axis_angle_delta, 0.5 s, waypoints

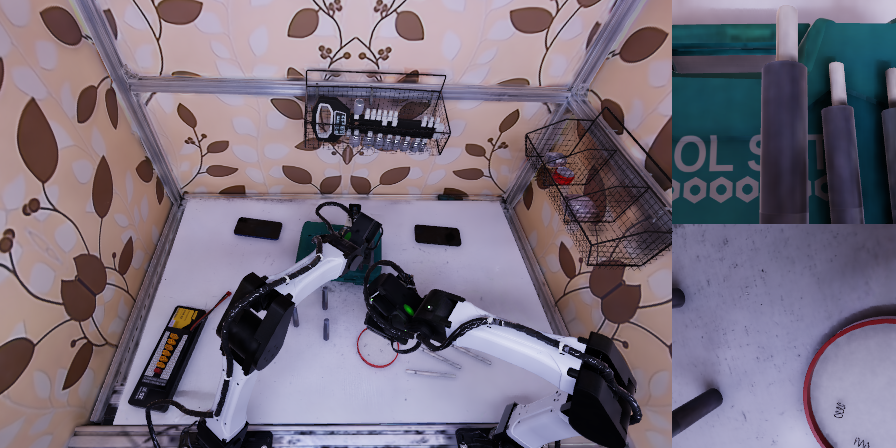R 238 -26 122, 36 28 -89, -32 -86 -39, 21. L 458 19 119, 66 -8 -75, -11 -99 0, 13. Camera -107 92 909, 63 -3 -77, -2 -100 3

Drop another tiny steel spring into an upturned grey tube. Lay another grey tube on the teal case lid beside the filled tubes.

right position: -1.2 -0.6 -1.3; rotation: -0.45 0.83 -0.33 4.7; gripper: 2.0
left position: -0.1 -0.3 -2.8; rotation: 0.62 0.60 0.51 2.0; gripper: 0.0
